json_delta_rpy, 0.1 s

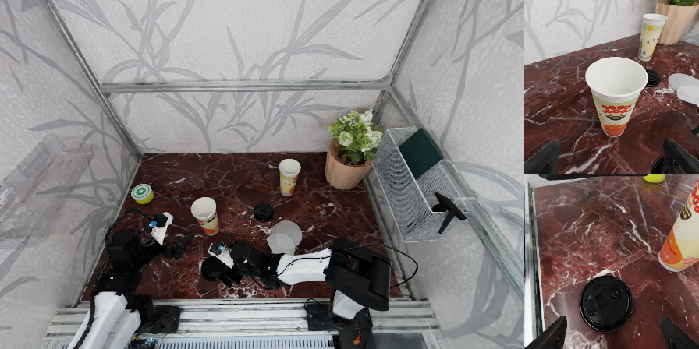R 157 73 89, 32 75 -58, 92 -39 1, 86. L 242 209 165, 76 -55 -34, -59 -81 0, 94. Camera -124 -66 894, 63 0 -77, -2 -100 -1

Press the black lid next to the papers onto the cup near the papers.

{"right": {"position": {"x": 0.1, "y": 0.6, "z": -0.3}, "grip": 0.90}}
